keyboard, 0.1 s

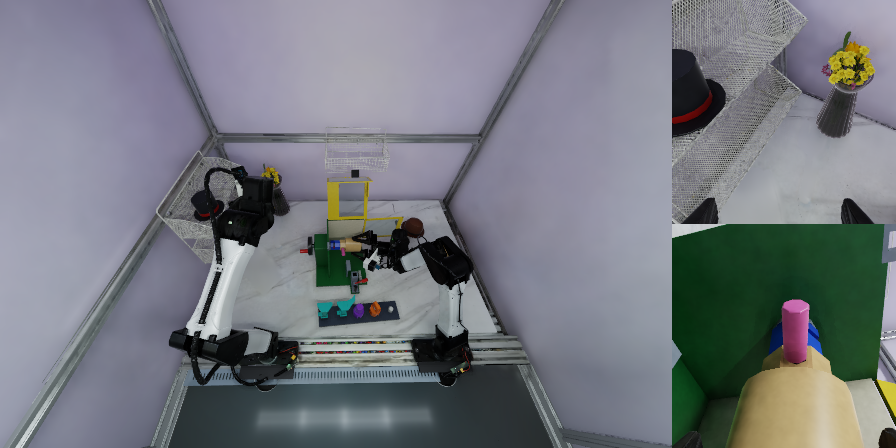R 84 772 498, -99 4 12, -2 -98 20, 84. L -262 482 468, -47 47 75, 85 2 52, 61. Camera 892, 1 78 62, 100 -1 0

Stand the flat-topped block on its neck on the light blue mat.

L> d8 f3 s2 e1 x1
